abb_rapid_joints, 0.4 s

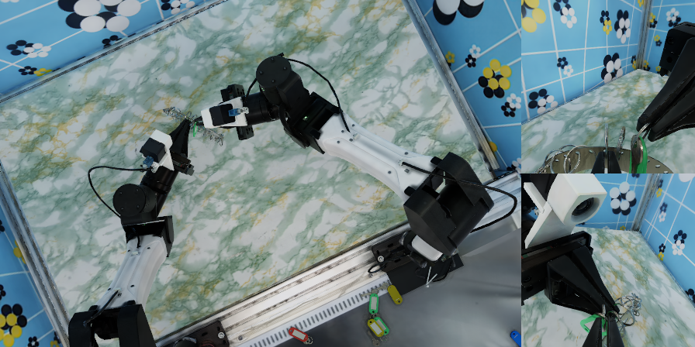R joints 23 117 79 16 -50 -29, 448 24 181, 26 94 -24, 96 -21 21, 3. L joints -17 116 52 62 33 0, 462 63 152, 64 -77 -4, -77 -64 2, 2. Camera 281 -23 815, 4 -2 -100, -42 -91 0
T_ROB_R: MoveAbsJ [23.0,117.0,79.4,15.9,-49.8,-29.3], vmax, fine, tool0;
T_ROB_R: g_MoveTo 3.1;
T_ROB_L: MoveAbsJ [-17.2,115.7,52.1,62.0,32.5,0.0], vmax, fine, tool0;
T_ROB_L: g_MoveTo 1.7;

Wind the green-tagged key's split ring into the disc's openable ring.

T_ROB_R: MoveAbsJ [22.7,117.2,79.2,15.4,-48.3,-29.1], vmax, fine, tool0;
T_ROB_R: g_MoveTo 0.0;
T_ROB_L: MoveAbsJ [-17.2,115.6,52.0,62.7,32.3,0.1], vmax, fine, tool0;
T_ROB_L: g_MoveTo 0.0;
